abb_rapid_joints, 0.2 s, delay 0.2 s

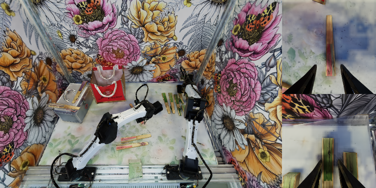R joints -12 153 133 -34 -7 -10, 635 -417 23, 59 0 -81, 0 -100 0, 39. L joints -54 146 133 -75 -30 -83, 352 -58 55, 43 25 -87, 48 -88 -2, 59. Camera -134 -59 878, 65 -1 -76, -1 -100 0
T_ROB_R: MoveAbsJ [-11.7,153.0,132.7,-34.4,-7.2,-9.8], vmax, fine, tool0;
T_ROB_R: g_MoveTo 38.7;
T_ROB_L: MoveAbsJ [-54.5,146.5,133.4,-74.9,-29.5,-82.9], vmax, fine, tool0;
T_ROB_L: g_MoveTo 58.8;

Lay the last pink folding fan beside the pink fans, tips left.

T_ROB_R: MoveAbsJ [-11.6,139.1,119.5,-33.6,-7.7,-9.1], vmax, fine, tool0;
T_ROB_R: g_MoveTo 38.8;
T_ROB_L: MoveAbsJ [-54.4,145.9,132.8,-74.3,-29.2,-82.9], vmax, fine, tool0;
T_ROB_L: g_MoveTo 58.9;
